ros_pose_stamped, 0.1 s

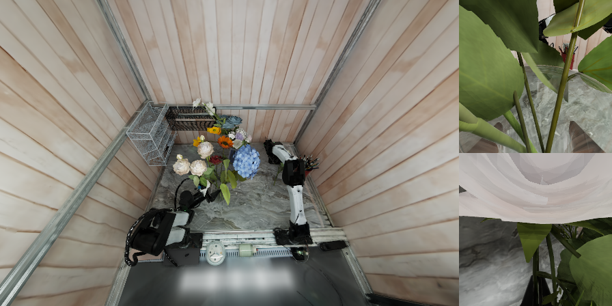R 486 -346 46, 6 -56 -82, -36 -78 51, 3. L 250 125 165, 57 -82 0, -82 -57 0, 67. Camera -110 63 897, 64 -2 -77, -3 -100 1
right_pose: {position: {x: 0.4862, y: -0.3459, z: 0.0457}, orientation: {x: 0.940, y: -0.167, z: 0.083, w: 0.284}}
right_gripper: {position: 0.0027}
left_pose: {position: {x: 0.2498, y: 0.1252, z: 0.1649}, orientation: {x: 0.624, y: -0.330, z: 0.627, w: 0.329}}
left_gripper: {position: 0.0671}

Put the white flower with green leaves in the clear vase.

right_pose: {position: {x: 0.4656, y: -0.3248, z: 0.1440}, orientation: {x: 0.951, y: -0.138, z: 0.183, w: 0.209}}
right_gripper: {position: 0.0000}
left_pose: {position: {x: 0.2500, y: 0.1253, z: 0.1651}, orientation: {x: 0.624, y: -0.330, z: 0.627, w: 0.329}}
left_gripper: {position: 0.0263}
